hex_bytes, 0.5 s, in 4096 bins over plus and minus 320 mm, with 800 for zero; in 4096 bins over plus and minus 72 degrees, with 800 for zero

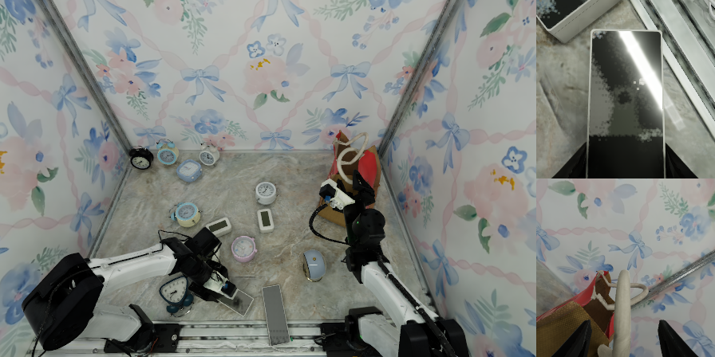R 241 593 480, 0 -13 99, 55 -83 -10, 60. L -140 851 238, 45 87 -20, -48 5 -88, 58. Camera 877, 1 78 63, 100 -1 0

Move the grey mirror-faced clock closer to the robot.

80080080080080080057B7FD7FF8007FF7FF7FD816
